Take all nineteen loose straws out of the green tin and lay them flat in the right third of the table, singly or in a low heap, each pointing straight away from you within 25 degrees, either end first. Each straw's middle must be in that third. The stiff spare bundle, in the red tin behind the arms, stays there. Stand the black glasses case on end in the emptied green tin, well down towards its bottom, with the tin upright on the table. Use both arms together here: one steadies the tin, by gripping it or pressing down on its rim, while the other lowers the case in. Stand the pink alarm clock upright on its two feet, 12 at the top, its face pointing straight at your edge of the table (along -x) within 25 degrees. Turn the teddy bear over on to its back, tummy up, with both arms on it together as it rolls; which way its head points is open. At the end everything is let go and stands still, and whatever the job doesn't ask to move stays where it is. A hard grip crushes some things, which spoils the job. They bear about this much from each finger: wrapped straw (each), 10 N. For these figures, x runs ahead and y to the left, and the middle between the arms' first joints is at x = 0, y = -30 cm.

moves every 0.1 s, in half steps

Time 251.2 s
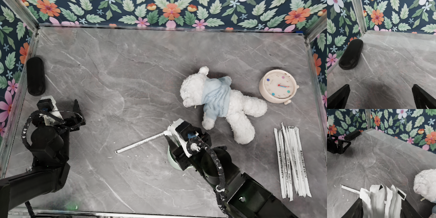C572 R503648281441539571577500564048 L411671310478529593598506521096

R504506496498500500494
R504506496498500500494
R504506496498500500494
R502500498500500500494
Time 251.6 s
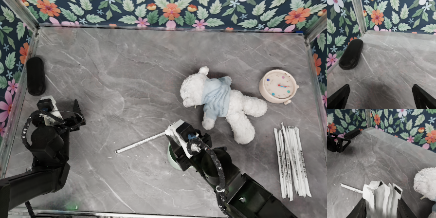C572 R503649281441539571577499564040 L411671310478529593598506521096

R500498500500500500494
R500498500500500500494
R500500500500500500494
R500500500500500500494
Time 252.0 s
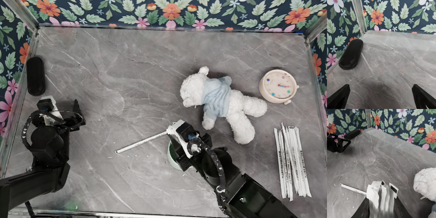C572 R503648281441539571577499564032 L411671310478529593598506521096

R500500500500500500494
R500500500500500500494
R500500500500500500494
R500500500500500500494
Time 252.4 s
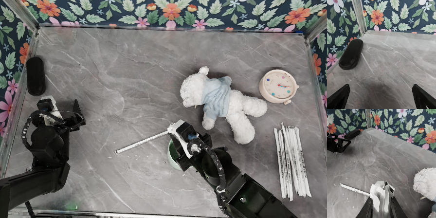C572 R503648281441539571577499564024 L411671310478529593598506521096

R500500500500500500494
R500500500500500500494
R500500500500500500494
R500500500500500500495
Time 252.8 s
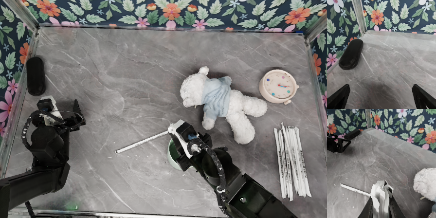C572 R503648281441539571577499564021 L411671310478529593598506521096

R500500500500500500495
R500500500500500500507
hold
R500504500498500498494
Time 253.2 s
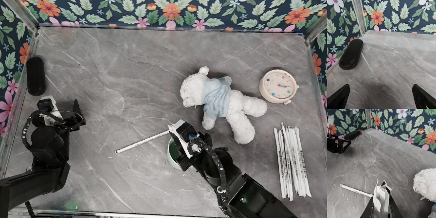C572 R503648281441538571577499564017 L411671310478529593598506521096

R500504500498500498495
R500504500498500498495
R500504500498500498507
R500504500
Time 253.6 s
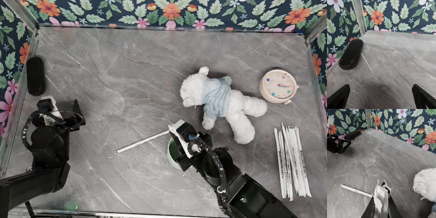C572 R503648281441538571577499564016 L411671310478529593598506521096

R500504500
hold
hold
hold
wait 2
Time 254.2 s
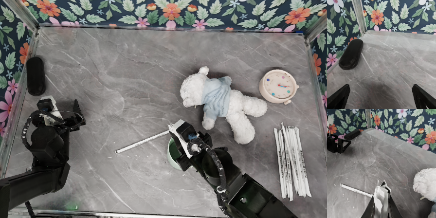C572 R503648281441539571577499564016 L411671310478529593598506521096

hold
R500502500
R500498502
R500496502
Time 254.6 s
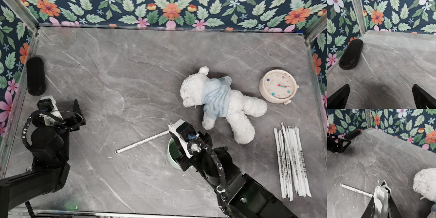C572 R503648281441539571577499564016 L411671310478529593598506521096

R498492502
R498490502
R498488502
R498486502
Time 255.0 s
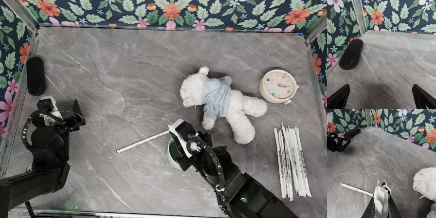C572 R503648281442541570577499564016 L411671310478529593598506521096

R498486502
R498486502
R498486502
R498486502504500504500
R498486502504500504500
R498486502504500504500
R498486502504500504500
R498486502504500504500
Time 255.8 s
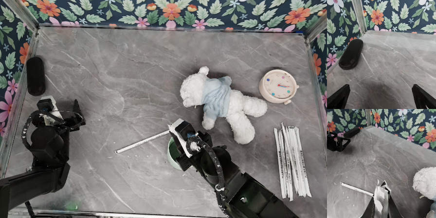C572 R503648281442541570577499564016 L411671310478529593598506521096

R498486502504500504500
R498486502
R498488502
R498490502504500504507
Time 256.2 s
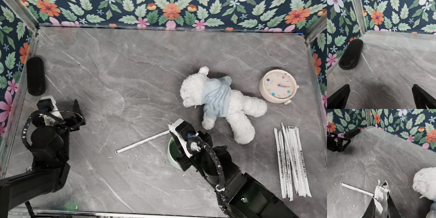C572 R503648281442541570577499564014 L411671310478529593598506521096

R498490502
R498490502
R498496502502500502507
hold
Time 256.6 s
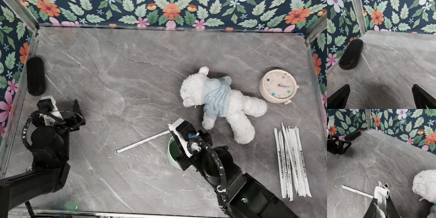C572 R503646281441539571577499564012 L411671310478529593598506521096

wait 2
R500504500
R502504500
R502504500
R500504500
R502504500
R502504500
R502504500
hold
R500502500
R500500500
R500496500
R500494500
R500490500
R498488500
R498486500
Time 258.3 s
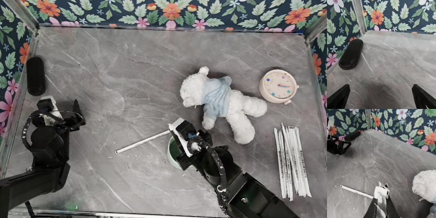C572 R503646281441539571577499564012 L411671310478529593598506521096

R498486500
R498486500
R498486500
R498486500
